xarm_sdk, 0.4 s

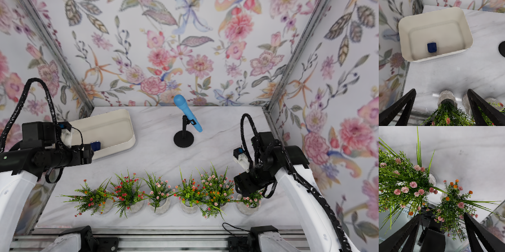R 174 -269 180, 9 13 -99, 43 -90 -7, 79. L 268 350 236, 56 9 -83, 16 -99 0, 93. Camera -58 -59 794, 64 0 -77, -1 -100 0
right.set_servo_cartesian([174.3, -268.8, 179.6, -175.7, -7.8, 24.8])
right.set_gripper_position(711)
left.set_servo_cartesian([268.1, 349.5, 236.2, 180.0, -34.3, 9.0])
left.set_gripper_position(845)

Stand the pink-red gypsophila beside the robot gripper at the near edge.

right.set_servo_cartesian([243.3, -251.2, 222.3, -179.5, -30.2, 13.2])
right.set_gripper_position(850)
left.set_gripper_position(850)
